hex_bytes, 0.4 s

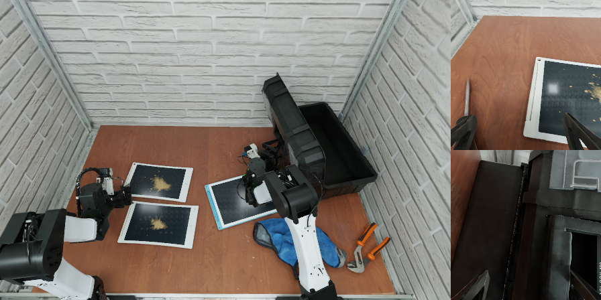R 215 769 638, 67 -7 74, -22 -97 11, 81. L -396 829 501, -9 48 87, 100 4 8, 93. Camera 885, 1 77 63, 100 -1 0

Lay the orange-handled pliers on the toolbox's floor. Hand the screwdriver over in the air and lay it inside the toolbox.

7947E05BE9247FE83B000800800800800800800000
